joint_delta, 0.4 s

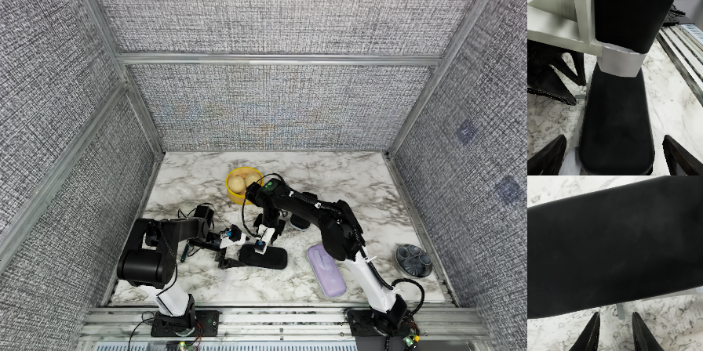R joints 47 139 120 -78 -15 -113, 265 47 32, -28 7 -96, 35 93 -3, 30. L joints -6 97 39 -32 62 90, 214 133 51, -10 -88 -46, -99 11 0, 91. Camera -121 68 877, 64 -1 -77, 0 -100 0

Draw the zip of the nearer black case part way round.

R505490470538504499499 L477517480569503462501
